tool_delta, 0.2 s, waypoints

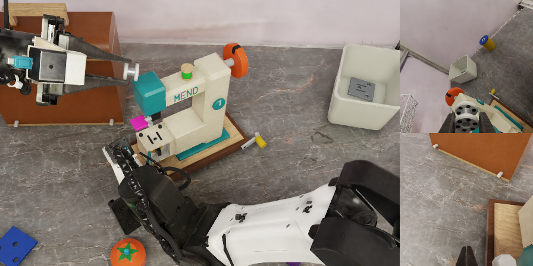R -112 602 330, -56 48 68, 77 0 63, 0. L -89 346 348, 96 25 9, -12 72 -68, 21. Camera 681, 3 81 59, 100 -4 0

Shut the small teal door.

R503520495497502501500 L500500500500500500490
